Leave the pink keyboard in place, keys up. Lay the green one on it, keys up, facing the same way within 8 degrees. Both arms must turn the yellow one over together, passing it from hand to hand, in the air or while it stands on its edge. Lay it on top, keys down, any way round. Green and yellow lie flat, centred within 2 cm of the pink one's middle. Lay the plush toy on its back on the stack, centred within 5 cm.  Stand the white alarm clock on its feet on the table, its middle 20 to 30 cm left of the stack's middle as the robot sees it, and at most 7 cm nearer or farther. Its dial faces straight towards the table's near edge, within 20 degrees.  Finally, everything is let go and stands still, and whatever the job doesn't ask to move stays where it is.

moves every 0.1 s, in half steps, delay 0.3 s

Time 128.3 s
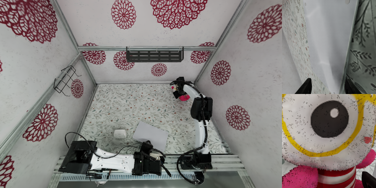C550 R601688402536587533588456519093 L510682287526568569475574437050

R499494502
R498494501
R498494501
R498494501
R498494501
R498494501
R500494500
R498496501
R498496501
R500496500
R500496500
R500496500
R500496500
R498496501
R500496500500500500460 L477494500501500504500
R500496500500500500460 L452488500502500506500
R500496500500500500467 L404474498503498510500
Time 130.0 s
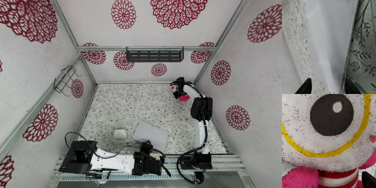C550 R601689401536587533588457519093 L510682287526568569475574437050

R496500499499500502480 L369464497503498512500
R497496495499500502480 L346456495503496510500
R496494493496500501480 L338454497503494510500
R496476485494500502490 L367462498502494508500
R494456479492500500490 L394472499502496508500
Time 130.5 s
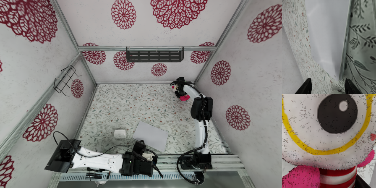C550 R602688402537587534588456518062 L496677286526567569474574438050

R488430478496498501490 L435488503502496508500
R483406484504498499490 L463498501502496508500
R466400472510490499490 L480502503502496508500
R446396460516484500490 L490502503502496506500
R424412425513474501490 L494502502
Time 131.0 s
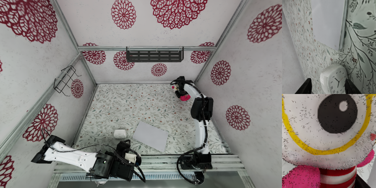C550 R601685399536589530588458521061 L477669285529567568476574437050

R411432405510468499490 L496502501
R404452393508466500490
R402462387508464500490
R402468387510464499490
R402470387510464499490
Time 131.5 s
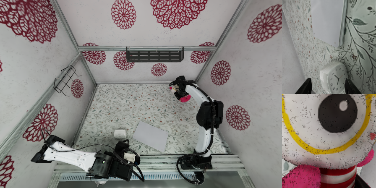C550 R589671383531589535585458532061 L476669285528567569476574437050

R402474387511466501490
R404480387509468502490
R407488384509470502490
R409494381507472502490
R412502378506474500490
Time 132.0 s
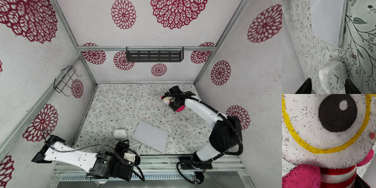C550 R568667355520589542573458554061 L476669285526567569476574437050

R416506377506476500490
R418512377506478498490
R421516378506478498490
R421522386506480500490
R422528392507480502490
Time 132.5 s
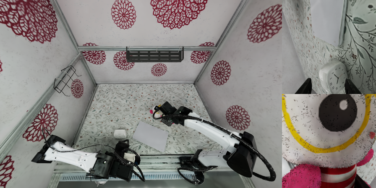C550 R545666328505588547556458572061 L476669285526567569476574437050

R440536421507486502490
R455546448507492502490
R477554483508500500490
R490554503508506500490
R495544512509508502490
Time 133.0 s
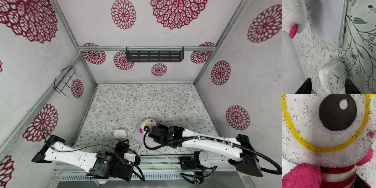C550 R528671303493588546537459584060 L476669285526567569476574437050

R493536512509506504490
R493530512509504502490
R495528512509504502490
R497524511508504500490
R502524508505504497490
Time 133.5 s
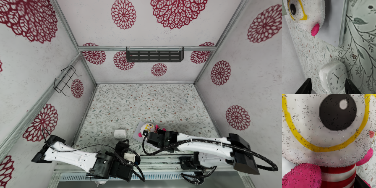C550 R527681301494589546536459584060 L476669285526567569476574437050

R503520505505504495490
R505520503503504495490
R507518502503504495490
R507518502503504495490
R507518502503502495490
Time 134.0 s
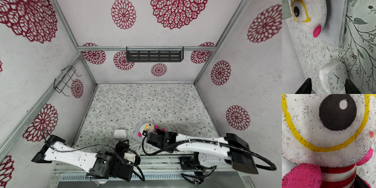C550 R526682302492587548537458582060 L476669285526567569476574437050

R507518502503502495490
R506516500
R508514500
R508514498497502495490
R509512496497502495490
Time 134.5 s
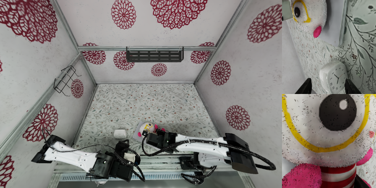C550 R526683303492586550538456581060 L476669285526567569476574437050

R509512496497502495490
R509512496495502495490
R509512496495500495490
R509510496495500495535
R509508494495500495536
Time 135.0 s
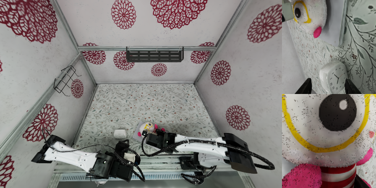C550 R526683303493586551538455581060 L476669285526567569476574437050

R511504493495500495524
R509492496497500497500
R513474488499502496500
R516458481499504496500
R516430473
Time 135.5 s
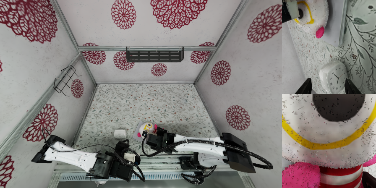C550 R527685302495587549537456582093 L476669285526567569476574437050

R511406464
R510388460503502503500
R513386462
R513386472
R516386481506502498500
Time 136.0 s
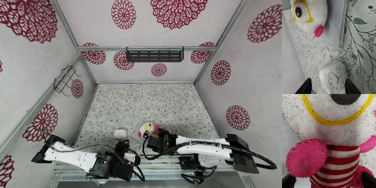C550 R529679297498588547536456583093 L476669285526567569476574437050

R511398493507502502500
R506414500508502506500
R510442506505502505500
R510460506505502503500
R508468506505500503500
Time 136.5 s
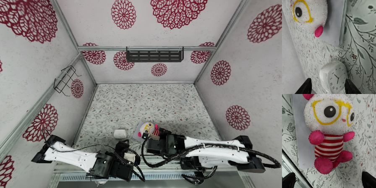C550 R526661291496588547537457583093 L476669285526567569476574437050

R505470505505500505500
R502470506506500507500
R502468506506500507500
R502472506506500507500
R502478506505500505500
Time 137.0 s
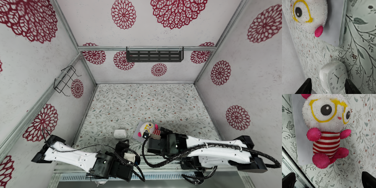C550 R527658291497588547536457583093 L476669285526567569476574437050

R501490504
hold
hold
hold
hold
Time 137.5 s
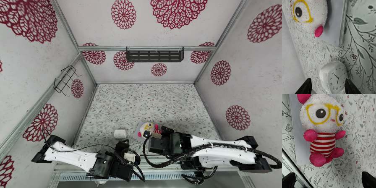C550 R528654292494587550538456581093 L476669285526567569476574437050

hold
hold
hold
hold
hold
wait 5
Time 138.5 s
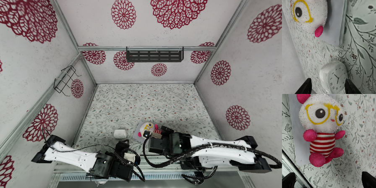C550 R528654292495587550538455581093 L476669285526567569476574437050

done
